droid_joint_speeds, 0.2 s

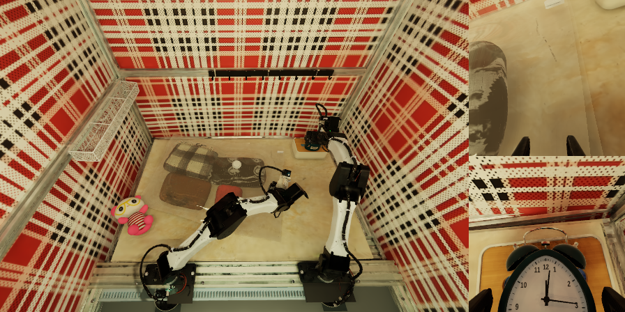R joints -10 137 124 -31 -3 -3, 631 -410 132, 70 -8 -71, -11 -99 0, 91. L joints -63 145 113 -19 -48 -28, 385 -166 50, 84 -5 -54, -19 -96 -21, 31. Camera -119 54 892, 63 -1 -77, -1 -100 0

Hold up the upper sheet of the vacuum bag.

[-0.04, -0.38, -0.35, 0.05, -0.10, 0.03, 0.00, 0.00, 0.03, -0.05, 0.08, 0.00, 0.00, 0.68]
